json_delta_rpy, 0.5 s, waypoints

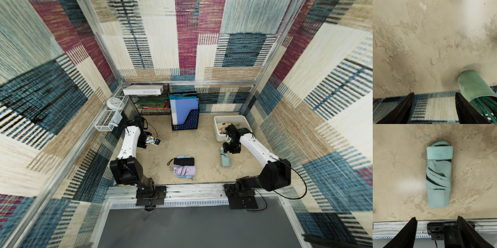R 224 -254 127, -2 1 -100, -5 -100 -1, 59. L 282 344 185, 6 2 -100, -97 24 -6, 60. Camera -112 59 889, 63 -1 -78, -2 -100 -1

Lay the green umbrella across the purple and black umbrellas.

{"right": {"position": {"x": 6.2, "y": -3.4, "z": -2.3}, "rotation": {"roll": -1.1, "pitch": -0.6, "yaw": -0.7}}, "left": {"position": {"x": 0.0, "y": -0.2, "z": -0.2}, "rotation": {"roll": -0.1, "pitch": 0.0, "yaw": -0.1}}}
